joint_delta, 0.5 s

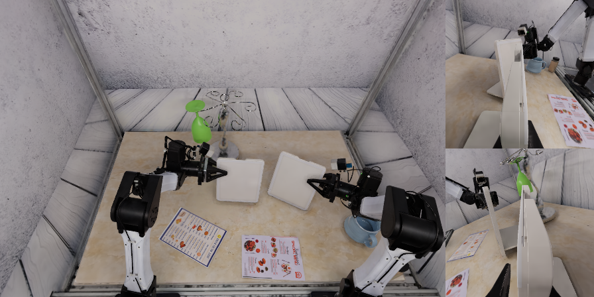R joints -19 106 41 39 -82 -7, 373 -258 150, 45 89 -5, 84 -44 -32, 25. L joints -10 119 67 34 83 7, 396 63 173, -7 -100 -5, -98 6 20, 12. Camera -131 73 903, 66 -1 -75, -1 -100 0

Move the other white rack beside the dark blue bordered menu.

R435448483392488411518 L606412374531498507488
